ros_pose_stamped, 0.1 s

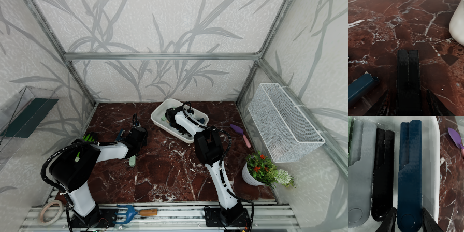R 432 -188 66, 20 -61 -76, -44 -75 49, 32. L 419 154 27, 75 8 -66, 11 -99 0, 50. Camera -47 -60 795, 64 0 -77, -1 -100 0
right_pose: {position: {x: 0.4321, y: -0.1876, z: 0.0660}, orientation: {x: 0.921, y: -0.183, z: 0.168, w: 0.299}}
right_gripper: {position: 0.0316}
left_pose: {position: {x: 0.4192, y: 0.1542, z: 0.0265}, orientation: {x: -0.910, y: -0.049, z: -0.411, w: 0.024}}
left_gripper: {position: 0.0495}

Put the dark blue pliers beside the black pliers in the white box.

right_pose: {position: {x: 0.4347, y: -0.1831, z: 0.0542}, orientation: {x: 0.927, y: -0.202, z: 0.186, w: 0.256}}
right_gripper: {position: 0.0250}
left_pose: {position: {x: 0.4192, y: 0.1539, z: 0.0268}, orientation: {x: -0.910, y: -0.047, z: -0.412, w: 0.024}}
